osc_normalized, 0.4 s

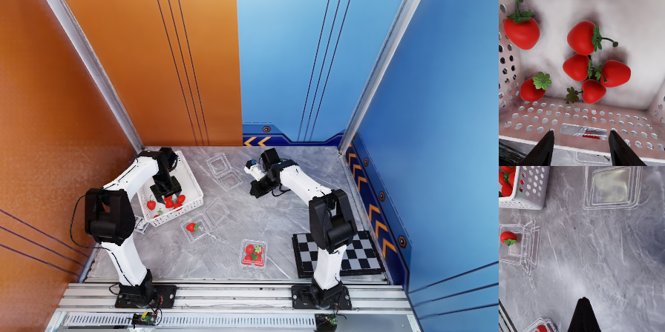R 365 -69 130, 12 54 -83, 62 -69 -36, 0. L 346 281 112, -3 6 -100, 61 -79 -7, 54. Camera -132 -66 892, 65 1 -76, 1 -100 -1

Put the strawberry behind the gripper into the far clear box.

[0.000, 0.000, 0.000, 0.000, 0.000, 0.000, 0.99, 0.018, 0.015, -0.074, -0.003, 0.002, -0.005, -0.16]
